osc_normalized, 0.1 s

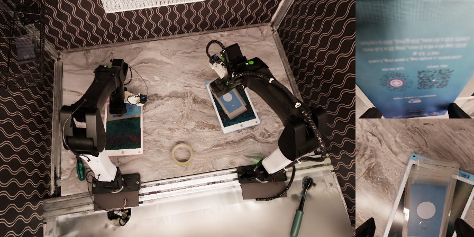R 364 -166 129, 29 11 -95, 52 -85 5, 88. L 321 284 62, -12 19 -98, -99 -3 11, 75. Camera -25 36 918, 31 -1 -95, -7 -100 -2

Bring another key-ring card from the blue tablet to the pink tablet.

[0.017, 0.003, 0.001, -0.001, 0.006, -0.004, -0.92, 0.000, 0.000, 0.000, -0.006, 0.003, 0.000, -0.40]
